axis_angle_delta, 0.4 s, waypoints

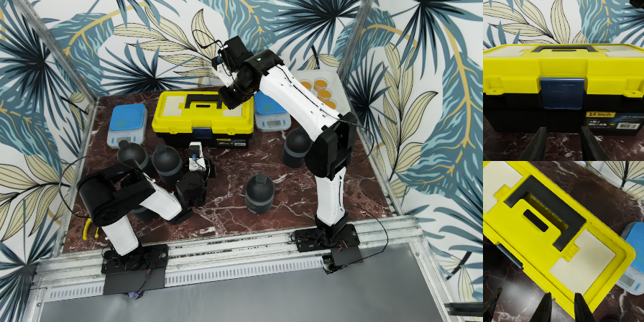R 401 -40 256, 44 29 -85, 55 -83 0, 20. L 301 74 134, 99 -10 -6, -10 -100 0, 32. Camera -181 -28 852, 51 -4 -86, -10 -99 -2

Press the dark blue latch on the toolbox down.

right position: 0.0 -0.1 -0.8; rotation: -0.66 0.59 -0.46 1.7; gripper: 2.0
left position: 0.0 -0.1 0.1; rotation: -0.80 -0.60 0.04 0.5; gripper: 3.2
